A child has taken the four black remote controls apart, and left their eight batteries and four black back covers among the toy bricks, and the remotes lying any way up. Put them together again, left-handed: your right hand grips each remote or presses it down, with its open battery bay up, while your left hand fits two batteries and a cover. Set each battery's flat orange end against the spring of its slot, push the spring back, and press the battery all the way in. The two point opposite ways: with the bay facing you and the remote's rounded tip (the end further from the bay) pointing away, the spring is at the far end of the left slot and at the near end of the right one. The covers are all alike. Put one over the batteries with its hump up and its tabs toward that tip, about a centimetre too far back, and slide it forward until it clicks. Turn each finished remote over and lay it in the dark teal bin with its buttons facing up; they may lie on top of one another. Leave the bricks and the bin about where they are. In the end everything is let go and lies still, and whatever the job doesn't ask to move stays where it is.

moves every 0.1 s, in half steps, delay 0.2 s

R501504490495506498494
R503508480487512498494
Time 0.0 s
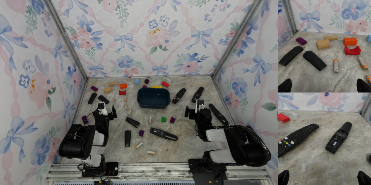C553 R595700373511535593599492491096 L442693372487519597599500513096

R494508464479516500486
R485506456477518504489
R477508451472518507483
R476512449467520507488
R473516444464520509481
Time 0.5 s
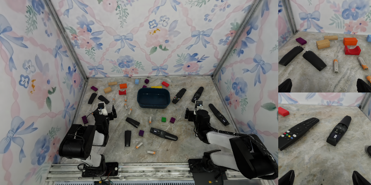C553 R591700367514543589599491488075 L442693372487519597599500513096

R470518439464520509487
R469520432459520509479
R466518427457520510485
R463514425457520513475
R459514422458522514482
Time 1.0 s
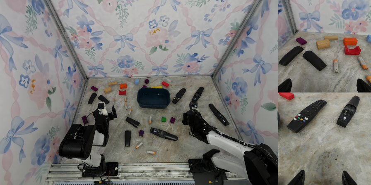C553 R582702359514560579599495486046 L442693372487519597599500513096

R476514436466520510491
R476516433463522507483
R474514428461522508483
R469506437465520508492
R467506432464520509500
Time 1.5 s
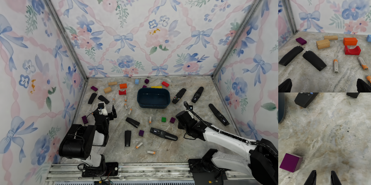C553 R572703347513577563598499480012 L442693372487519597599500513096

R466508423461520508500
R464508424463518507500
R469506428466516505500
R477506435472516504500
R481504442478512501500
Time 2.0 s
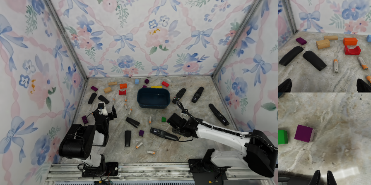C553 R562704336511589545596501474006 L442693372487519597599500513096

R484502451482510501500
R489500460486510499500
R491498468487508498500
R496496477491506496500
R498494480495506496500
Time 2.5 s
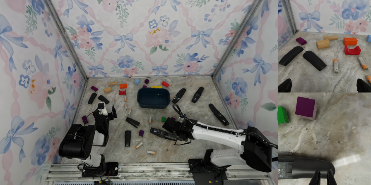C553 R556706327509594534595502469006 L442693372487519597599500513096

R496492481497504495500
R494492481499504494500
R495492482501504493500
R499492487501504493500
R507492492502504492500
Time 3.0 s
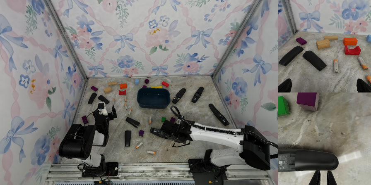C553 R553706324509594533595502468006 L442693372487519597599500513096

R510492497502504492500
R511492499502504492500
R512492500502502492500
R512492500502502492500
R510492501502500492500
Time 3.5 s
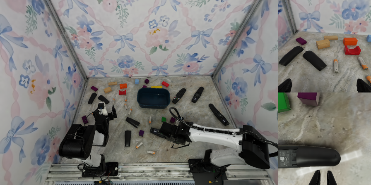C553 R552706323509594533594503467006 L442693372487519597599500513096

R507494501502500495500
R505498502
hold
hold
hold
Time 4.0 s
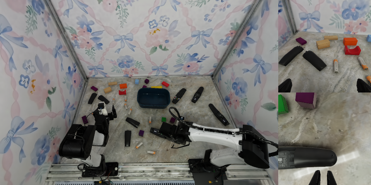C553 R554705323512593533594500466006 L442693372487519597599500513096

hold
R504512519
R505524538
R510536551499498503500
R512546555499494503500
R508550539499490503500
R498550526497490504500
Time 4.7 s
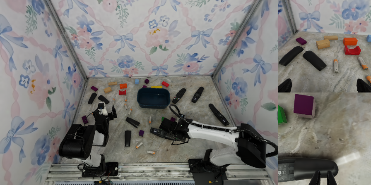C553 R556708329514593534593499464006 L442693372487519597599500513096

R495548516497490504500
R496548514497492504500
R489536492497494504500
R478524473497496504500
R468514458
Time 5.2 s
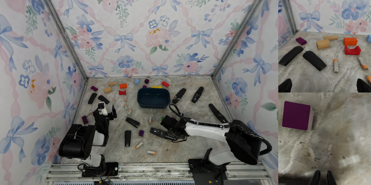C553 R558716334514593534594498466006 L442693372487519597599500513096

R468512451
R474510453
R482508460497506502500
R486506467498506501500
R491502480498506501500
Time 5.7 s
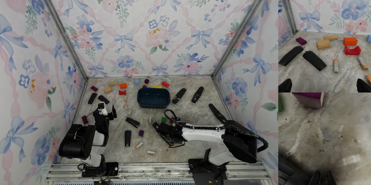C553 R552717327512593534595499470006 L442693372487519597599500513096

R490502483
R490502485
R489502483
R489502483
R490502483
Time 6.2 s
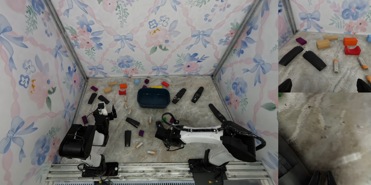C553 R550718323512593534595499469006 L442693372487519597599500513096

R490502483
R493502488
R497502495
hold
hold
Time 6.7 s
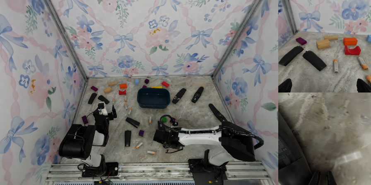C553 R548718320512593534595499468006 L442693372487519597599500513096

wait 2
R502488499500502500500 L502504499494498501500
R504474503503500498500 L504506495489496501500
R504456507517494497507 L512504493482494501494
R504444511530488497507 L519498494478492501494
R500444509542480497518 L527500494472492499491
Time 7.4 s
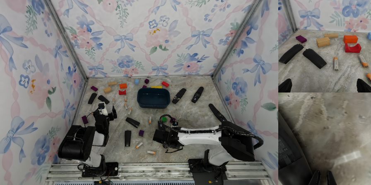C553 R548716320513593534595498468008 L443694371487522597599501514095

R497450506546476497514 L528510489466492501494
R496462500548474496521 L531524485459494500491
R502472495547474494514 L533528482454494500494
R502476495548476496521 L538528479453496501491
R495474496549476498515 L544524476450496500493
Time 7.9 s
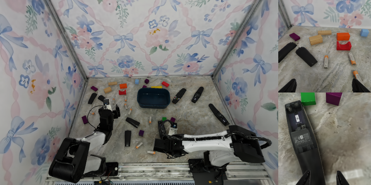C553 R545708318506581558599502487040 L452690372488536593599502512079

R493472495548476501518 L546524472448498501489
R490474494548474501511 L550522470447496500492
R490478485546474500505 L555526467443498500487
R486482478543474499500 L560532464440498499491
R488500486528484501500 L561534462436498501487
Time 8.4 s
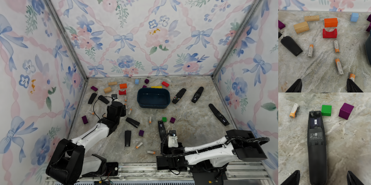C553 R542704314495564576600501505064 L465688371493555583600501507064

R495516498516494500500 L564532458436500499491
R502524508505500502500 L566532454434500500486
R507526508500500500500 L566530450433500498491
R507518508 L565530448434500500487
R507512508 L560530448435500502491
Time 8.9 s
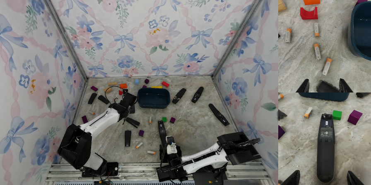C553 R539706311487555583599499515064 L482690370498579561600500503042

R507510505 L559530446435500502493
R510510506 L559528446434500505500
R512508505 L562530443436500504500
R513508507 L564530439437502503500
R510506506 L548530439446500505500
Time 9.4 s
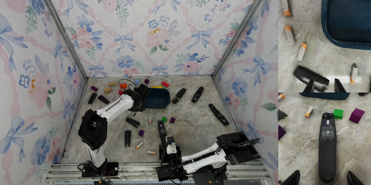C553 R539706311486555582599501515064 L499692368502595532600498500030

R506504503 L543532442455500505500
L540532448462498505500
L536530455469498506500
L531528462473498506500
L514520467479498507500
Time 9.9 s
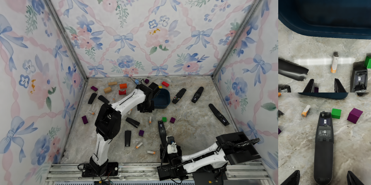C553 R540708312488555583599499516064 L513697364505599509600495499030

L506520474484496509500
L502522478489496509500
L503524480490498508500
L502526483490498508500
L501524486492498507500
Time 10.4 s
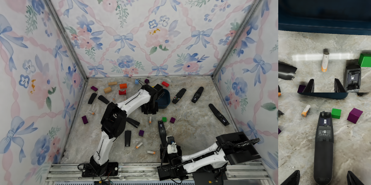C553 R540708312488555583599499516064 L518701362505600503600495499030

L499526489493498508500
L495528491496498509500
L492528490497498511500
L490524490495498512500
L485522490495498512500
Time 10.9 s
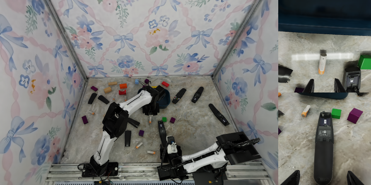C553 R540707312488555583599499516064 L520703361505600503600495499030

L483520489493498513500
L483518489495498512500
L483516489495498512500
L483514489494498510500
L485512490493500508500
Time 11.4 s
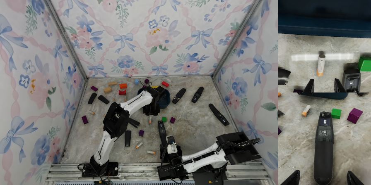C553 R540707312488555583599499516064 L520704361504600503600496499030

L490506490496500505500
L494502494
L496498497
L500496500
L500496500
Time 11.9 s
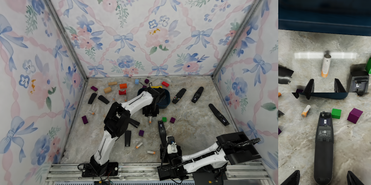C553 R540707312488555583599499516064 L518706360500600500600500500030

L500496500
L501496502
L504494503
L504494503
L504494503
L504494503
R497508506504502500500 L502494503
R494514515508502502500 L504494503
R493524520511504503500 L504494503
R492528523513504502500 L504494503
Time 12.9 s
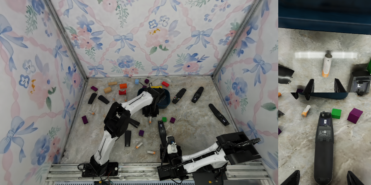C553 R540708312488555583599500515064 L518707360500600500600500500030

R489524522513502502500 L502494503
R487520521512500505500 L502494503
R487514518512500505500 L502494503
R487514514511500503500 L504494503
R488512511508500502500 L503494501
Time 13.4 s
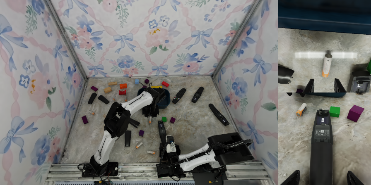C553 R540714316490552585599499513064 L518707360500600500600500500030

R492514511507500501500 L501494502
R495514512507502501500 L501494502
R497514511506502499500 L501496502
R498508508506500499500
R498504508
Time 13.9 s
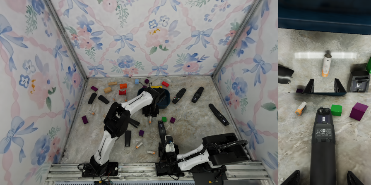C553 R539717317490551585599499512064 L518706360500600501600500500030

R498502505
R497500506
R498500505
R498500505
R500500504
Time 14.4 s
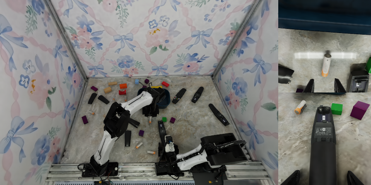C553 R539717317489551586599500512064 L518706360500600501600500500030

hold
hold
hold
hold
hold
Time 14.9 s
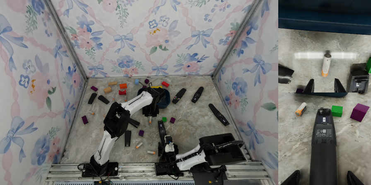C553 R539717318490549587599499512064 L518706360500600501600500500030

L504504503507506501500
L505510504514512501500
L504514503519516501500
L502520499520520503500
L501526502515516503500
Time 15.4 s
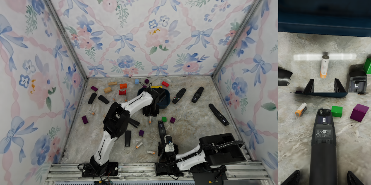C553 R539717318490549587599499512064 L519707360502600504600498497030

L501532506511510503500
L498534508506506503500
L496528505505504504500
L494530501
L493532499
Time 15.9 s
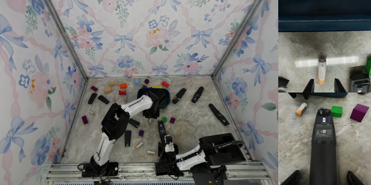C553 R539717318490549587599499512064 L520709360504599510600497491030

L491536496498502505500
L491540496498502505500
L490542494497502506500
L490536494497502506500
L490532494497502506500
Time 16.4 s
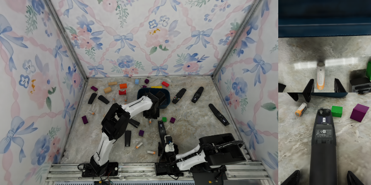C553 R539717318490549587599499512064 L520711360505599511600496491030

L489532492497502506500
L489532492495502507500
L489530492495502507500
L489528492495502507500
L489528492495502507500
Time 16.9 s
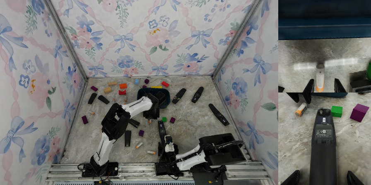C553 R539717318490549587599499512064 L521712361505599512599496491030

L490526494497502506500
L494520497498500505500
L497510499
hold
hold
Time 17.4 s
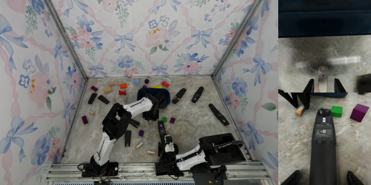C553 R539717318490549587599499512064 L519715359503600509599498490030

hold
hold
hold
hold
R500500500500500500460 L502498499500500500470
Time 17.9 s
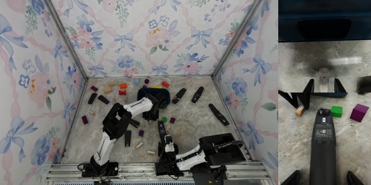C553 R539717318490549587599499512064 L519716360502599510599499490030

R500500500500500500460 L502498499500500500470
R500500500500500500460 L502498499500500500488
R500500500500500500461 L500498500500500500488
R500500500500500500461 L500498500500500500488
R498500501500500500461
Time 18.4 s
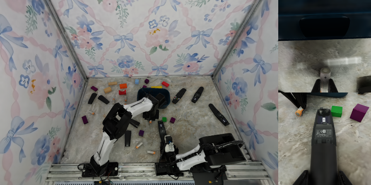C553 R539717318490549587599499512040 L519716360502599510599499490012

R498488501 L497484499
R498474501 L496472497498500501490
R491464505497494504490 L495442498
R483454510497488506490 L494416501
R476458511498486508490 L491416500
R470470512497480506490 L484418500509488500490
R464482513497472506490 L479422500516478500490
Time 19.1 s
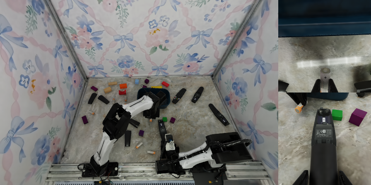C553 R540713319488550586599498514040 L520710361502599510599499489012

R459484516496466509490 L479422503523464496490
R447482516495462512490 L482426505528456493490
R435474518497458515490 L476440506527452492490
R429470521501456518490 L473450513529450491490
R433462532507454517490 L468460520531448490490
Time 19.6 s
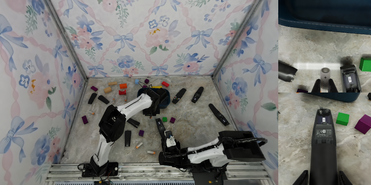C553 R540714323479554581596495528040 L518699361500598519600499505012

R435454543511454517490 L468464525534448488490
R429450549512446518490 L465464528537448489490
R423448550511438519490 L466462533539448488490
R409448551510432522490 L464460534539446488490
R400448546509428525490 L464462534539448488490
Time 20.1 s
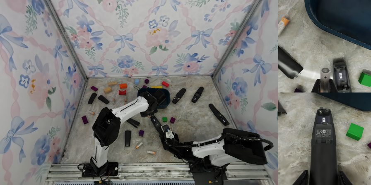C553 R537714333463557574587494548040 L511695363493593535593494536012

R405448527509438525490 L473466526531460490490
R413454516511452524490 L473468522528464489490
R423462513512464521490 L472468520526466490490
R436466517513476520490 L466470517521472488490
R450470517512484518490 L464470518516476487490
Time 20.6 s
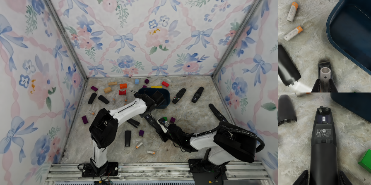C553 R531715341446557562574498567040 L506694366487588545583485554012

R461472508511488519490 L474472515512484489490
R464476506510490517490 L478474514510488492490
R468480504509492516490 L485478510508494493490
R472486504508492514490 L488480507507496496490
R476484502505492513490 L487480505507496496490
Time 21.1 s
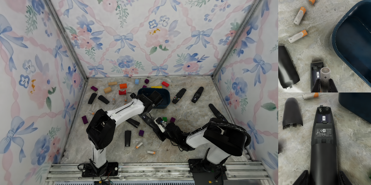C553 R527716342441554560571498570040 L503693367486586548576478561012

R479488503506494510490 L487478505507496496490
R481492504505494509490 L490480506505496497490
R482496505505496509490 L492486507
R484496504504496507490 L497496502
R485496502503496505490
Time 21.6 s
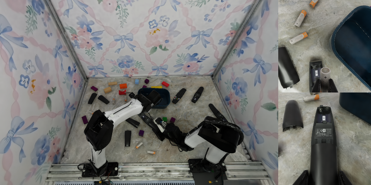C553 R526717343440552561571498571040 L502690368486586550575476562012

R487496501502496503490
R488496500
R488496500
R488496500
R488496500
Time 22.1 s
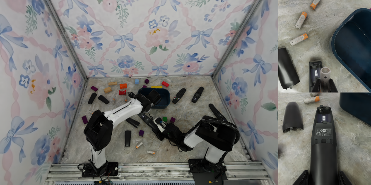C553 R525717344439550562571499571040 L502690368486585550574475562012

R490496499
R493494499
R496494500
R496496500
R496496500
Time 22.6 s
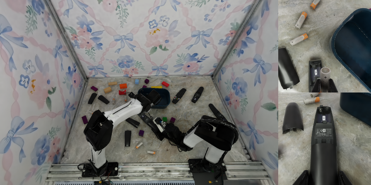C553 R524717344439550562570498571040 L502690368486585550574475562012

R497496499
R497496499
R497496499
R497496499
R497496499
R497496499
R497496499
R497496499
R497496499 L501518502505500502490
R498496501 L500538504509498504490
R498496501 L501556502508498507490
R498496501 L504560503506500503490
L509544504
L506544503
L506540503
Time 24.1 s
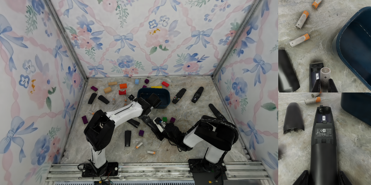C553 R524717344439550561570499571040 L501696368484583553574475562012

L505544502
L503546498
L502544499
L501544497
L502542499
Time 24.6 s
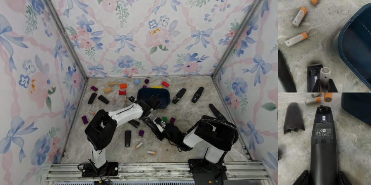C553 R524717344439550561570499571040 L501700368485583554574473562012

L502544499
L501538497496500505490
L501538497496500505490
L503538496496502505490
L503540498
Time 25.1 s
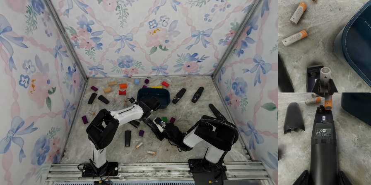C553 R524717344439550561570499571040 L502703369485583554574473562012

L503538496496502505490
L500534496496502505490
L499530494496502505490
L499528494496502505490
L499526494496502505490
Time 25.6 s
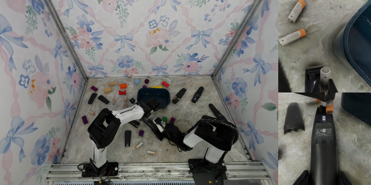C553 R524717344439550561570499571040 L502705369485583554574473562012

L499526494496502505490
L499524494
L500516496
L501506497
hold
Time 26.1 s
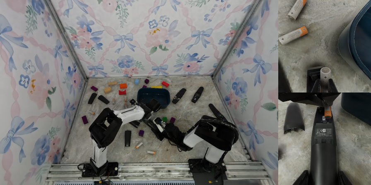C553 R524717344439550561570499571040 L502708368484583553574475562012

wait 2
L509506488489502492490
L520514475480506484490
L529516470476506481490
L534514467477506479490
L540516462471508473490
